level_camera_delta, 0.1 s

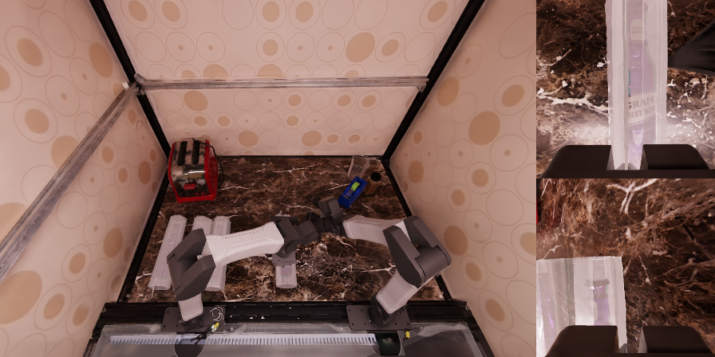R 116 845 391, -67 70 24, 72 70 -4, 0. L 49 800 273, -1 97 25, 100 2 -2, 2. Camera 876, 0 77 64, 100 0 0

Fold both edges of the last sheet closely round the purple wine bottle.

R491486512503502500501 L500500500500500500498
